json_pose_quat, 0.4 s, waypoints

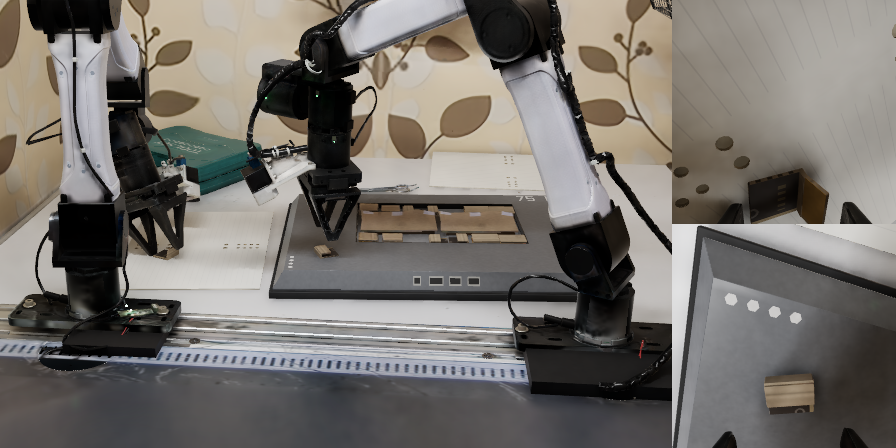R 176 38 79, 0 3 -100, 93 36 1, 47. L 218 280 24, -15 -34 -93, -32 -87 37, 47. Camera -973 -93 534, 93 10 -37, 10 -99 0
{"right": {"position": [0.176, 0.038, 0.079], "rotation": [0.009, -0.564, -0.825, -0.012], "gripper": 0.047}, "left": {"position": [0.218, 0.280, 0.024], "rotation": [0.183, 0.967, -0.173, -0.045], "gripper": 0.047}}

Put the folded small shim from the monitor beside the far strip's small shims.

{"right": {"position": [0.181, 0.035, 0.053], "rotation": [-0.003, -0.529, -0.848, 0.001], "gripper": 0.048}, "left": {"position": [0.221, 0.278, 0.020], "rotation": [0.186, 0.966, -0.174, -0.035]}}
